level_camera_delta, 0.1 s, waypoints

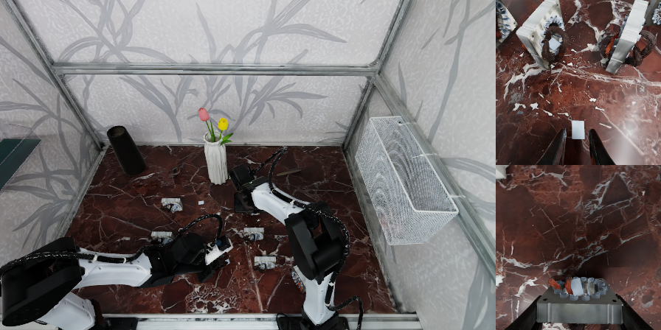R 16 800 480, 1 92 38, 100 -1 0, 67. L -77 827 294, 67 68 30, 41 0 -91, 23. Camera 867, 1 76 64, 100 -1 0

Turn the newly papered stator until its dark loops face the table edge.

R496506510506501501490 L500500500501500500501
